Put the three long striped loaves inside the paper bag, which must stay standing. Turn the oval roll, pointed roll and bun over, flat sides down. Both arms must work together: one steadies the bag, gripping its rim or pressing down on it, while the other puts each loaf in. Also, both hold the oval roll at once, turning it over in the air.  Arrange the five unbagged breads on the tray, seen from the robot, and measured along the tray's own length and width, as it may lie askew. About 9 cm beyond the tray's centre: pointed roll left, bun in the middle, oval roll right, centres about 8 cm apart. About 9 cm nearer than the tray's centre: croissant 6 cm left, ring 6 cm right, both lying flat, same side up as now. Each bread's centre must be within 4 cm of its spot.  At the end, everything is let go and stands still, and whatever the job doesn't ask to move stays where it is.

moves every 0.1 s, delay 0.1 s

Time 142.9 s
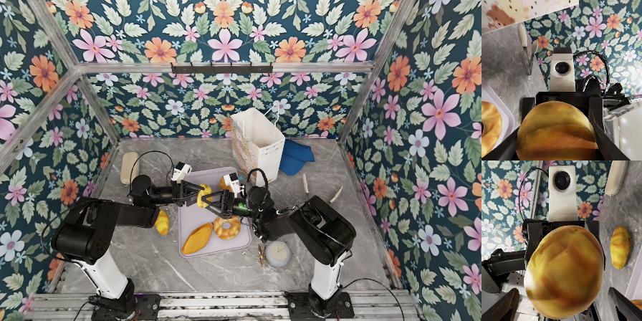C551 R469672355401498516502597524090 L471673360600498502498403476061

R491500505502502501500
R494501505502502501500
R496502504502502501500
R497502504503503501500
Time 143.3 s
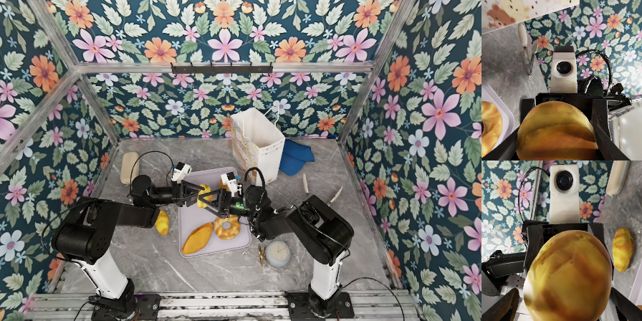C551 R467672355401498516502597523090 L471673360600498502498403476061

R498502503503503501500
R498502503503502501500
R498502503503502501500
R498500503503502501500
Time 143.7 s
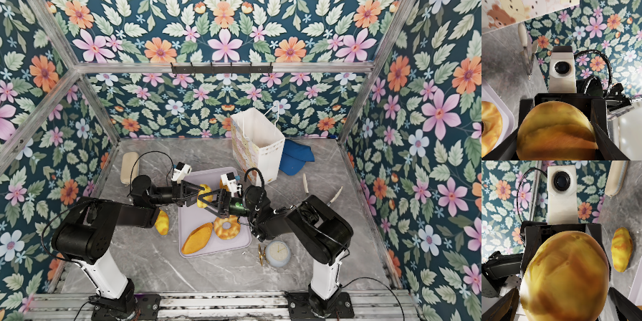C551 R467673356401499517503597523090 L471673360600498502498403476061

R499496502504501502500
R500494501504501502500
R500494501503500502500
R500497500
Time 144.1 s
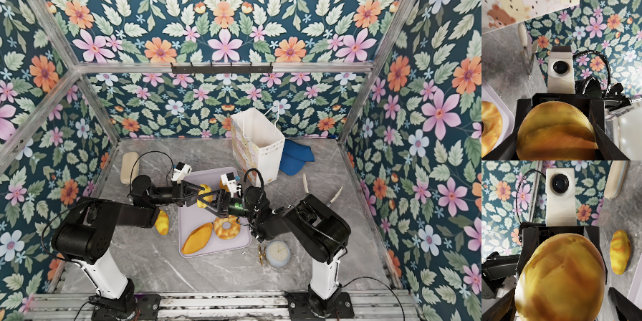C551 R466673356402498518502597525090 L471673360600498502499403476061

hold
hold
hold
hold
